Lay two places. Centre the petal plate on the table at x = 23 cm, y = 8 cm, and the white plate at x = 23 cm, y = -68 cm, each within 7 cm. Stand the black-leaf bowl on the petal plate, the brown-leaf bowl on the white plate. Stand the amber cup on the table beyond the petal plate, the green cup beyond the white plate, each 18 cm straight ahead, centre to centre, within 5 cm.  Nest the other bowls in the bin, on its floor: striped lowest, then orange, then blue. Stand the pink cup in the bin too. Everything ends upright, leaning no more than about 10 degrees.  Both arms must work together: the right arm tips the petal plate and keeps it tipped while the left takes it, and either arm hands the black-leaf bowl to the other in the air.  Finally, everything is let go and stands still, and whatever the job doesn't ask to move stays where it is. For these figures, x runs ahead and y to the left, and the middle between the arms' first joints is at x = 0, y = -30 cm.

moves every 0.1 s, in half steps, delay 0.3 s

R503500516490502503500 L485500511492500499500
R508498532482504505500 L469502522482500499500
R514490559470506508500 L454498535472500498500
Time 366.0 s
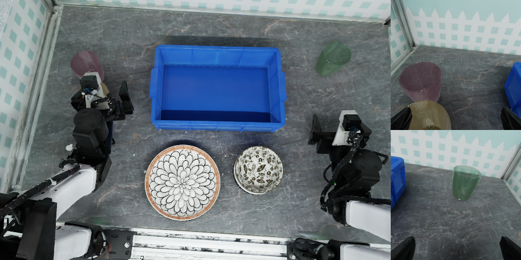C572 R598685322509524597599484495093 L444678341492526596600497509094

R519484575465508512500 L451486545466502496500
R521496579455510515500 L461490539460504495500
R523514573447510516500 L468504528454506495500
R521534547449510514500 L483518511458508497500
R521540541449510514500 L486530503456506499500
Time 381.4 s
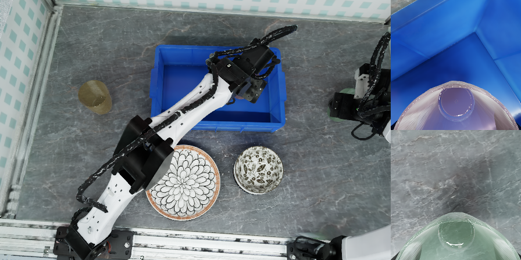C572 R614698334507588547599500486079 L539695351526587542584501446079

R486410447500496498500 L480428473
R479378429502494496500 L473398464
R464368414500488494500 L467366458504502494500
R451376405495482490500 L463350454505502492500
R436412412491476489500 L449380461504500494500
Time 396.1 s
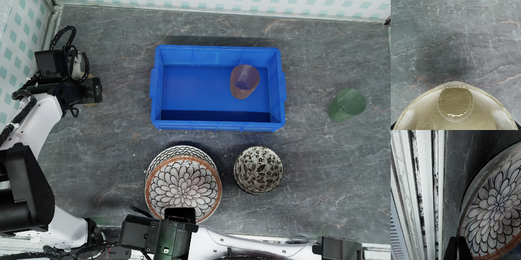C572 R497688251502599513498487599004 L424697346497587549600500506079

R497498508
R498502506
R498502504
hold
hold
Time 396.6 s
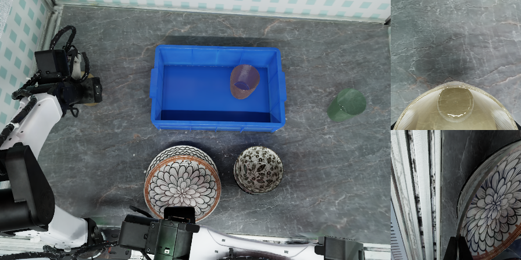C572 R496687252501599515498485599003 L424697346497587550600500506079

hold
hold
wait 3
L498498498500500500514
L498498496500500500514
L501476484500500500513
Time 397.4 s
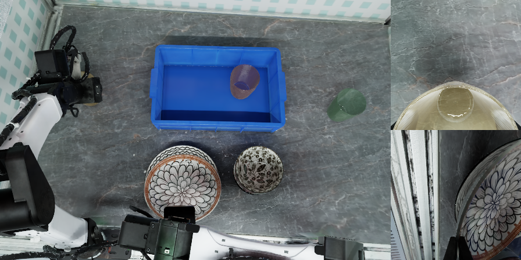C572 R496687253502599516498484599003 L424697346497587549600500506079

L502452474
L511422451502500498500
L518392435504500496500
L529400424502498494500
L538426417495498488500
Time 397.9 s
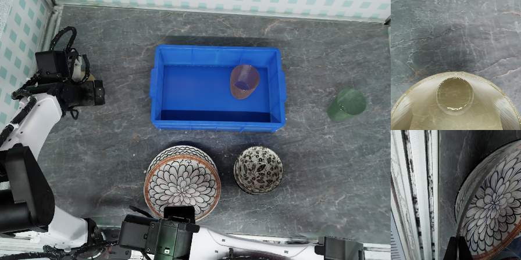C572 R496687253501599516498484599003 L424697343498589546600499506092

L544456417491498487500
L556484414485498483500
L564500411485496479500
L566512411482494477500
L568516413482492475500
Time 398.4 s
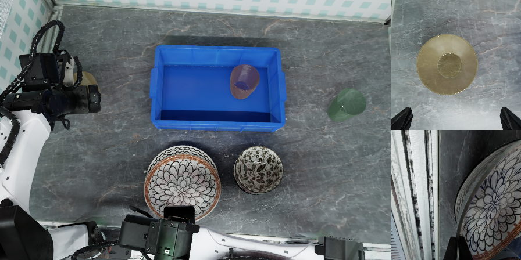C572 R496687253501599516498484599003 L428681331499589546600497507092

L571514419482492473500
L569512425482492473500
L569508425478490467500
L569504425471488462500
L564504415469488460500
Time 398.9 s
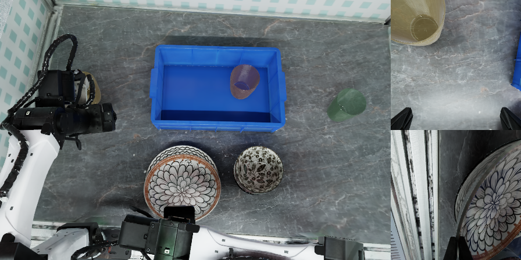C572 R496687253501599516498484599003 L440683316509593535599487510092

L560504404469488462500
L550502408476490468500
L549502402476492468500
L549502402474492468500
L547504401474494468500
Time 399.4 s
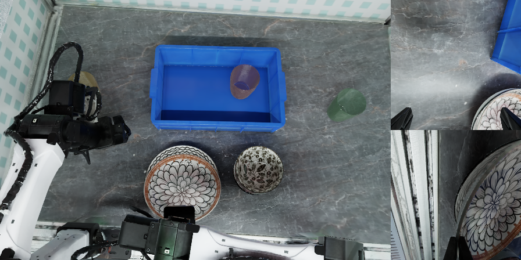C572 R496687253501599516498484599003 L451684304524595522594472518092

L547504401474494468500
L544506405476494470500
L542504411476494472500
L537504423478496475500
L532504436480496477500
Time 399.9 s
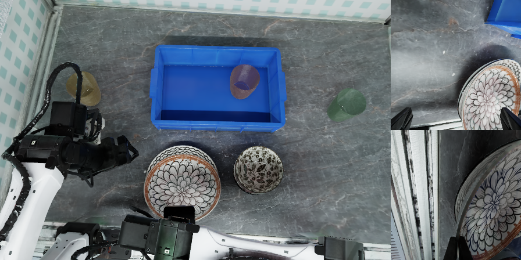C572 R496687253501599516498484599003 L457684289538592512588460526092

L526504444483496481500
L525504450485496483500
L523502456487498485500
L521502458489498485500
L519504461489498487500
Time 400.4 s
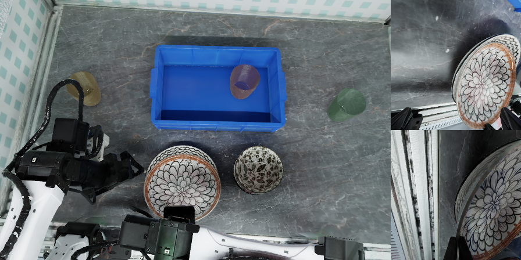C572 R496687253501599516498484599003 L461684279547588505583455532092

L517504461489498487500
L517504463489498487500
L516504467489498489500
L514504473491498491500
L512504477491500491500
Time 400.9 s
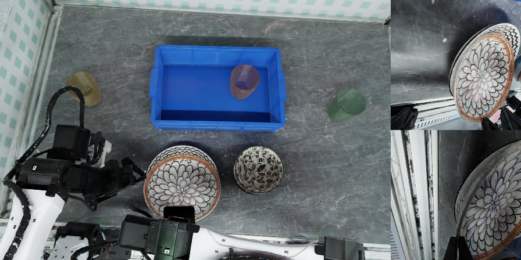C572 R496687253501599516498484599003 L463684275550587503581452534092

L511504479493500490500
L511504479493500492500
L509504479493500492500
L507502485494500494500
L505500492496500494500
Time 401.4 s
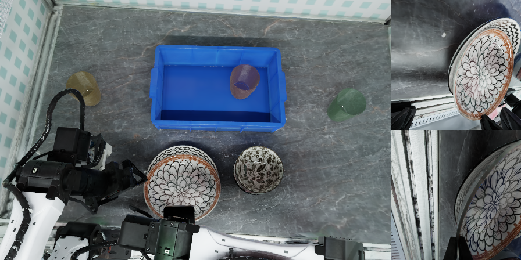C572 R496687253501599516498484599003 L464684273552586502580451535092

L504500496
hold
hold
hold
hold
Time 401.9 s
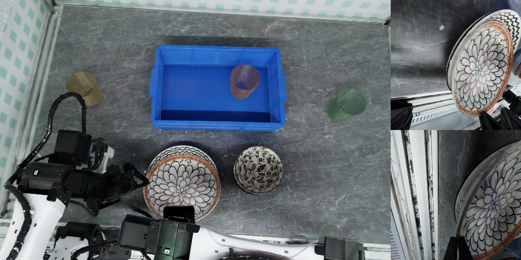C572 R496687253501599516498484599003 L465684271554584500578449536092

L502510498500500500460
L508520497500498498460
L512528497500498498460
L514528503504498498471
L517524511506498498480
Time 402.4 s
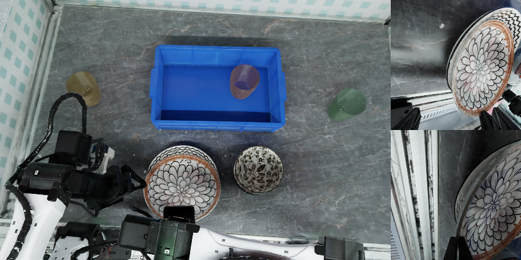C572 R496687253501599516498484599003 L465685270555584498578450537064

L517524515506496496494
L519522517506496498500
L521522517508496497500
L521520517508498497500
L519518519508496497500
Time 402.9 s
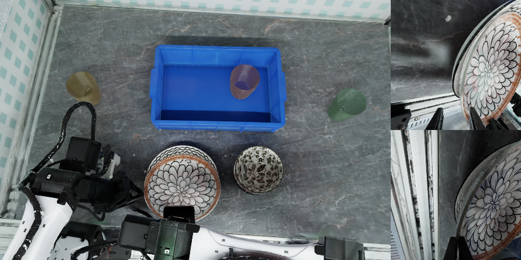C572 R496687253501599516498484599003 L468692268555583496578450538025

L515514519508496499500
L511508519508496499500
L509508517506496500500
L509510517506496500500
L511514515506498500500
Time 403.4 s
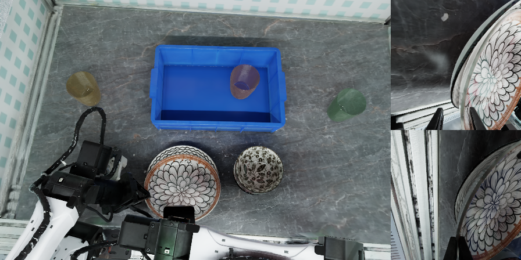C572 R496687253501599516498484599003 L471696268556583496577449538025

L511512515506498502500
L507508516506498502500
L503504516506498502500
L499502516506496502500
L499502514506498502500
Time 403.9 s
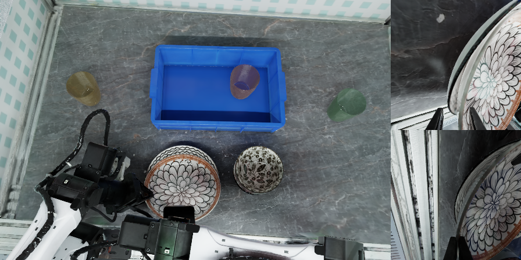C572 R496687253501599516498484599003 L473698268557582497576448538025

L499502512506498502500
L499502512506498502500
L499502510
L499502508
L498502506
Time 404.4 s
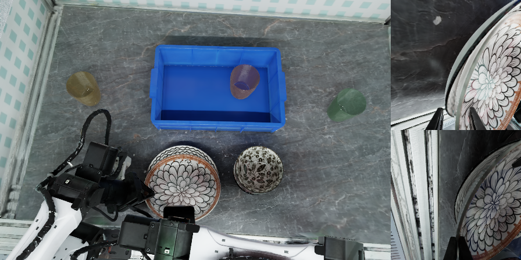C572 R496687253501599516498484599003 L474698269557582498576447538025

L498502504
hold
hold
hold
L500500498500500500475
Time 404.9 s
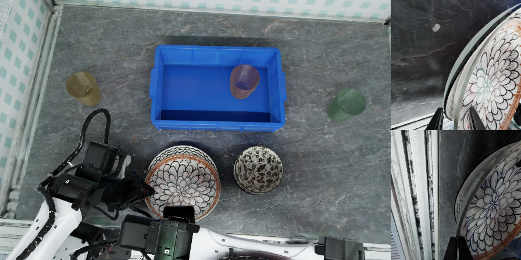C572 R496687253501599516498484599003 L473698270557582500576447538025

L500500498500500500475
L500500498500500500491
L500500498498500500495
L500500498498500500495
L500500498498500500495
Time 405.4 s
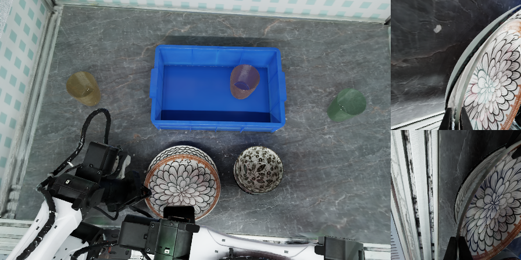C572 R496687253501599517498484599003 L473698270556583501576448537005

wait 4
R500500500500502500525
R502498498500502500525
R510484495504496504518
R519468491508490505500
R535462486515482511500
R545456485521474517500
R549464485526466522500
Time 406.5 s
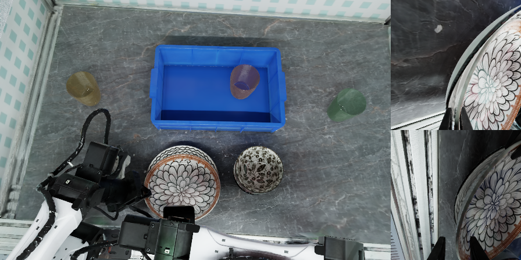C572 R496687253501599517498483599027 L473698270556583501577448538005

R545474491528462524500
R540482495530462526500
R534484498532462526500
R536484496532462528500
R538482493534462528500
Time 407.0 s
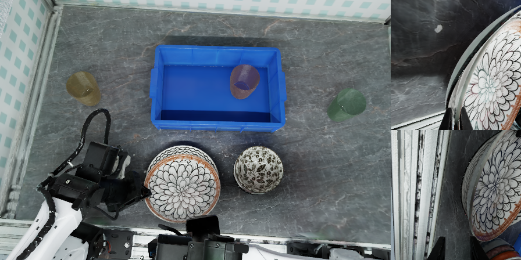C572 R508683249488596525485474595027 L473698270556583500577448538005

R526486500532462528500 L498468498502498500495
R511490507532464528500 L492440497502494500495
R493492515528472524500 L484416507504488502495
R485492513525476520500 L484398523510484499495
R481488509521480519500 L485390541516480495495
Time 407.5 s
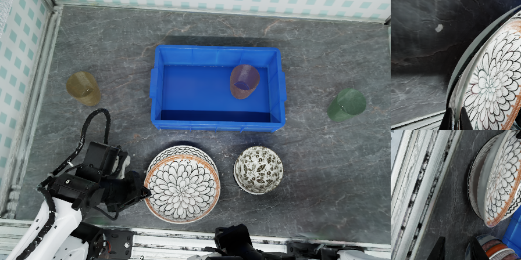C572 R519683246468589534468457584027 L472698269555584499577450539005

R482488507517486515500 L493416537516486495495
R484486505513490513500 L491422537514486495495
R484486505509494509500 L485420539514484497495
R486488505507496508500 L480404554518480497495
R488490505507498508500 L488414553522484494495
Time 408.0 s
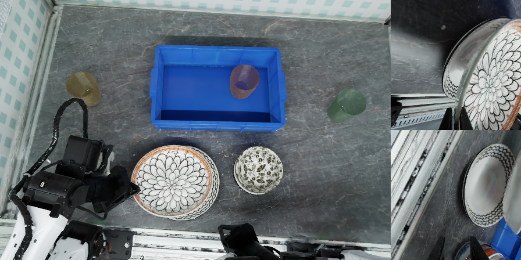C572 R520684248457582537462446575027 L468684271551586505575453547005

R490490503506498506500 L480422552522482496495
R492492505504500506500 L465428549520478499495
R496494502 L454422555522474500495
R498496502 L440434558528472504495
L431454553530472506495
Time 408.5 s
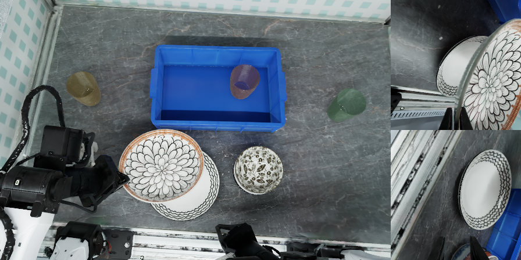C572 R519683248454580538462443573027 L462673276547587514569454556005

L437472540528476506495
L434488533528478506495
L434502527531482508495
L430518525531480508495
L454512525528490506495
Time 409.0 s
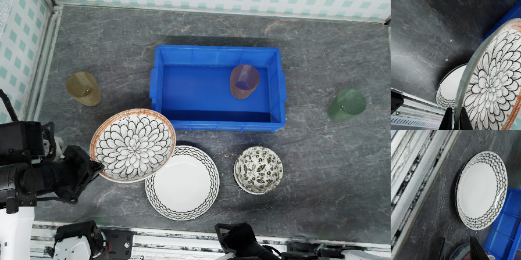C572 R518682249453579539463442572027 L448667282538588529555454570005

L454514529531492508495
L446516530535490510495
L434528527535482512495
L448514530533490510495
L452514531535492512495
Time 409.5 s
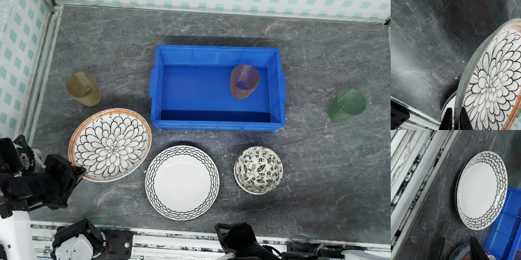C572 R518682249453579539463442572027 L436674281529588537543453577005

L448520530537490513495
L440534524537484513495
L450520526533490514495
L452520531535494516495
L450526534535494518495
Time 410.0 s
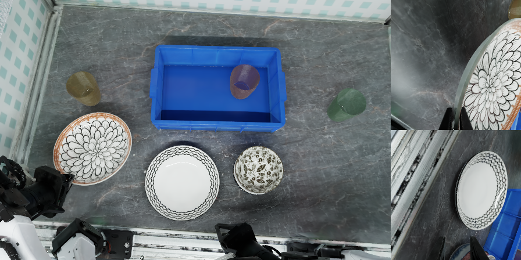C572 R518682249453579539463442572027 L426685278518587545531451582005

L450538530535492516495
L456520529531496516495
L460510535531500518495
L463504541531504518495
L469508538531504514495
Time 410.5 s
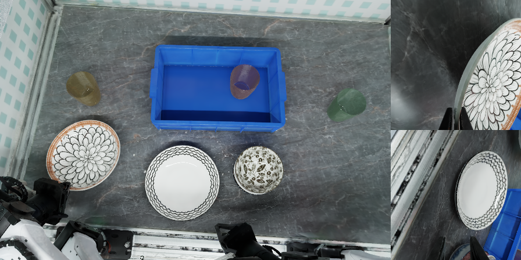C572 R518682249453579539463442572027 L420697275510586550521449584005

L472506534527502512495
L474496534527504514495
L478498528521504513495
L480500523519504511495
L481502521517502509495
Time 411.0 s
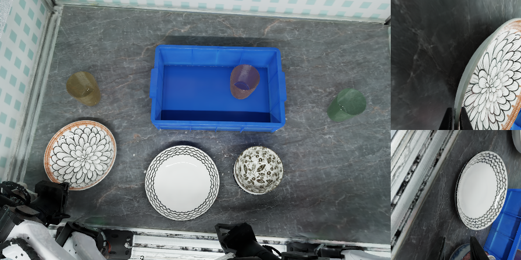C572 R518682249453579539463442572027 L417703276505583555521445581005

L483506519515502509495
L485510517513502509495
L487510513511502507495
L489506511508500505495
L490504507506500504495
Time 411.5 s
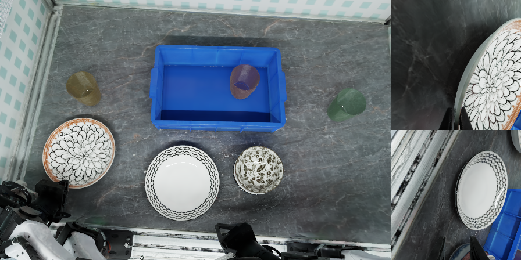C572 R518682249453579539463442572027 L415705278504581559523442578005

L492504507504500504495
L494502504
L494502504
L494502504
L494502504
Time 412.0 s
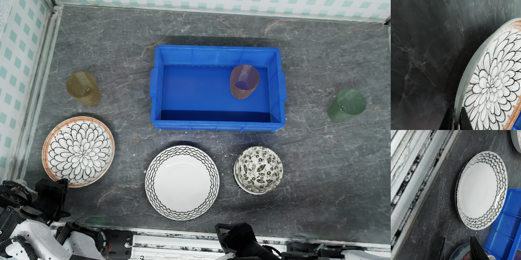C572 R518682249453579539463442572027 L414705279503579561524440576005

L496502502
hold
hold
hold
hold
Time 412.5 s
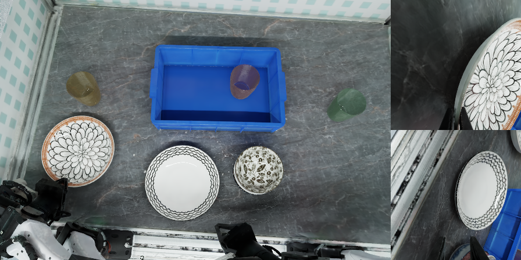C572 R518682249453579539463442572027 L414706279503579562525440576005

R488518507 L498500498500498500523
R477534516 L498498498500498500523
R465550522 L499490490500500500518
R456550529 L501482484
R448544530503498508500 L503474480
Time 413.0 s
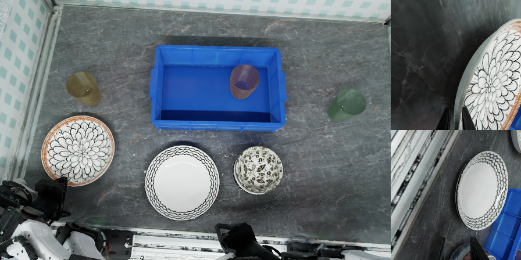C572 R518683249453579539462442572027 L414705280502578563525439575018

R444538530503496512500 L503464480500506502500
R453520519503496512500 L501464488500508504500
R455518519503496512500 L503464488500508504500
R457516519503496512500 L507468487500508502500
R459522523503496508500 L505468488500506502500
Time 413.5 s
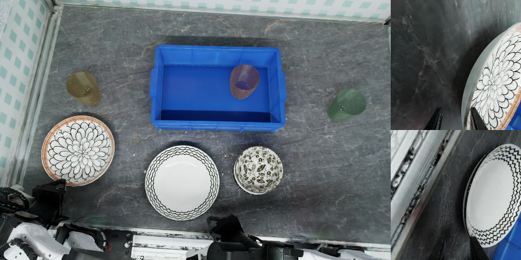C572 R514695253457581539461444573027 L413704276502578562521439576027

R471516516502496506500 L505472492500508502500
R471510514503496508500 L506474494500508502500
R473506514503498508500 L504474494500508502500
R475512516 L504474494500506502500
R479514513 L504474496500506502500
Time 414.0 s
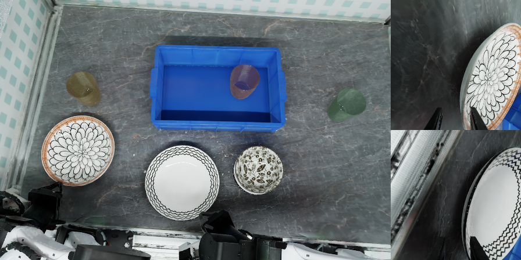C572 R509700256455580539461443573027 L413701274501578562522439576027

R479512513 L504476496500506502500
R479510513 L502474496500506502500
R479510515 L502474496500506504500
R483506511 L502478498500506502500
R485500509 L504482500
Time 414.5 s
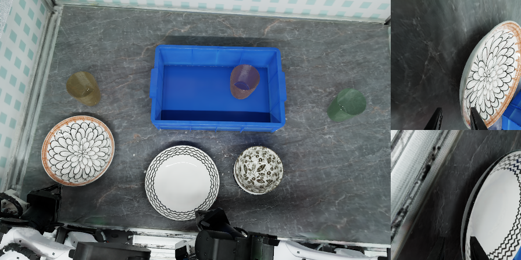C572 R507703257454580539462443573027 L413699273502578562522439576027

R486496507 L502482500
R488496507 L500482500
R488498507 L500482500
R488498507 L500486500
R490498507 L502494500
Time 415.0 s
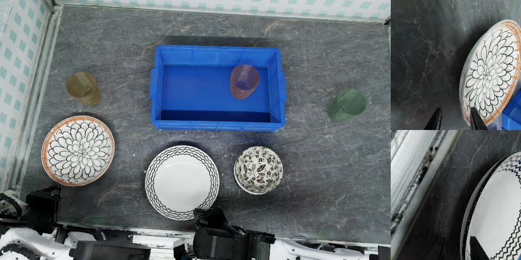C572 R506704258454580539462443573027 L414698272502579562523440576027

R494498504 L504498500
R494496502
R496498502
hold
hold
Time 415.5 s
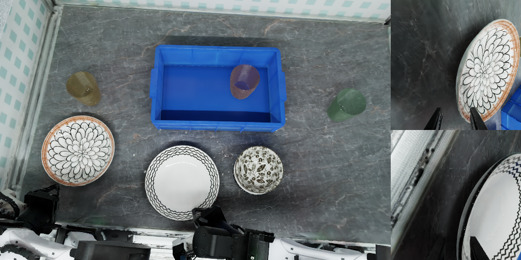C572 R505704258453579539462442572027 L414697272503579562525440576027

hold
R498498500500500500473
R498498500500500500473
R498498500500500500490
hold
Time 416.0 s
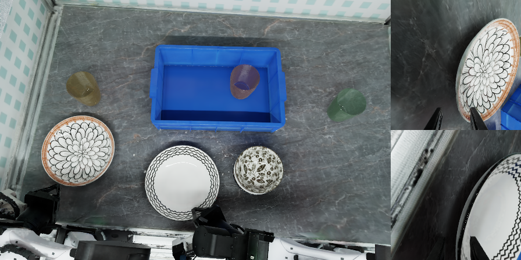C572 R505704259452579539462442572019 L414697272503579562525440576027

hold
hold
hold
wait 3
R502472504 L503482508502506504500
R505444508 L509466513502512506500
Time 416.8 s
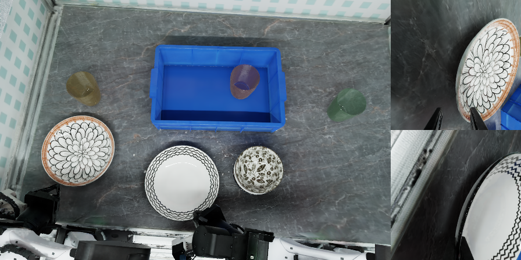C572 R505704259452579539463442572005 L414697272503579562525440576027

R509404515 L517446521505520508500
R512368525 L530440524504524504500
R509336537507502510496 L538436525504528502500
R503320546511504515496 L544436527502530500500
R500362536511502515496 L535458516502520498500
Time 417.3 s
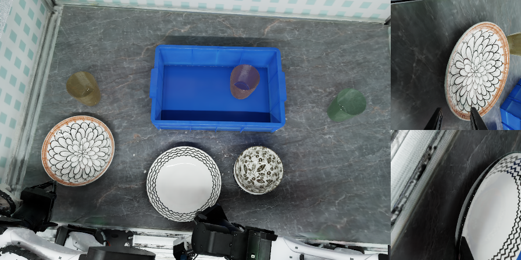C572 R507700258457583535459447574005 L413690274502577563535440572027

R526378534511510511496 L535460516502520498500
R552386534510518505496 L537456515500522500500
R573390537510528505496 L537450519500526502500
R577388541513536513496 L533452520502524504500
R575402541515540515496 L531468514500518502500
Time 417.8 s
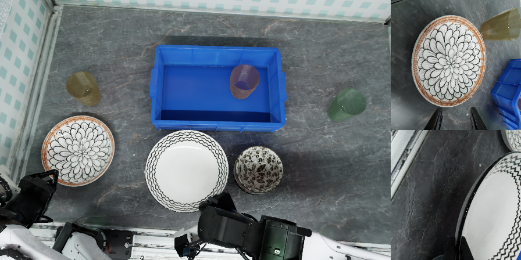C572 R510678263457583535461448576005 L419678280510576565550440563027

R581422543515546513496 L533472512498520502500
R585434544517550511496 L531470514498522504500
R575440543517546513496 L525474512498518504500
R579444543519548513496 L525478512498518506500
R585450542519550513496 L527484510496518506500
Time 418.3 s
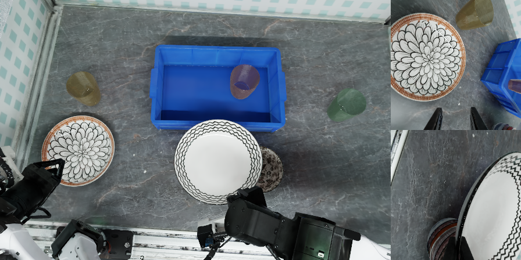C572 R525668266466585540473450582005 L425668284518574565563440550027

R577456541521544511496 L523488508496516506500
R585464540521548509496 L521492511497516508500
R591472540520550505496 L523498510497518510500
R583480536518544503496 L519502511497516512500
R591484536518546501496 L521506513499516514500
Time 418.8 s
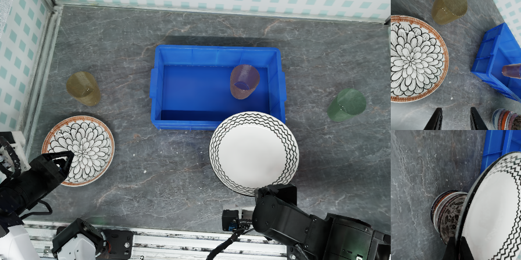C572 R539663269475584547493450586005 L433662288526572564572441536027

R597488535518548501496 L523508516501516516500
R587488534518544501496 L519508515503514516500
R592490532520546499496 L521512515503514516500
R594492532520546497496 L527516514503514516500
R586492530520542497496 L525518512503512516500
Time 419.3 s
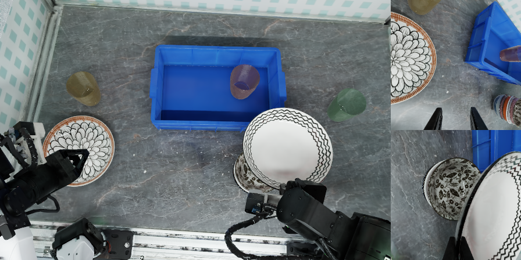C572 R554663272486585552515450585005 L441661289535573559579444523027

R592494532520544495496 L529518512503512516500
R596496531520544493496 L531516514503512516500
R586496530518540493496 L527516514503510514500
R588502526518538493496 L531512516505510514500
R588506526515538491496 L535510516505510516500
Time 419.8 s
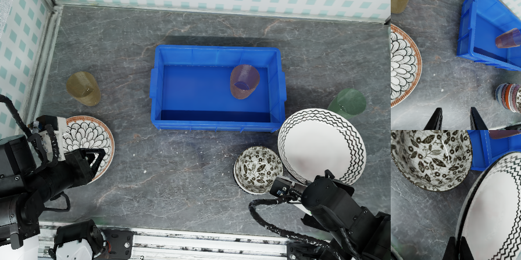C572 R569665274499585553535450579005 L450660290540573555585448508027

R580506525515534491496 L531510516505508516500
R574512527518532493496 L531506518507508516500
R570520529518530493496 L534502524507506516500
R566522532520528495496 L536498524509508515500
R554534530520524493496 L538488525511508513500
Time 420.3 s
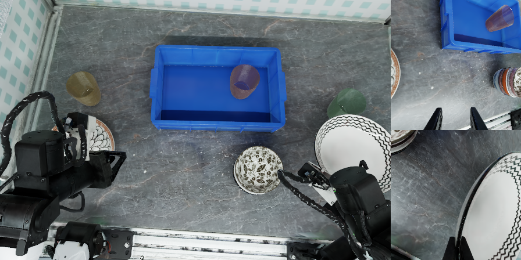C572 R586669275517585550554450567005 L461660288545574549587452492027

R536546532522516494496 L538480529515508511500
R528554534522514494496 L544474529517510511500
R516558533524510494496 L550474527517512511500
R510554533526508494496 L552474524517512511500
R504546536528504494496 L548474527517510511500
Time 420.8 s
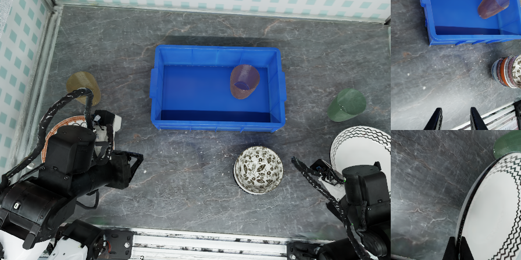C572 R596682274525586544564451559005 L471661288547577543588457480027

R503532538530506494496 L546474527517508509500
R505520540530508494496 L542476525515506509500
R507510540530508494496 L538478523515504507500
R511502537528510492496 L528480524514502505500
R512502531524510492496 L522480523514500503500
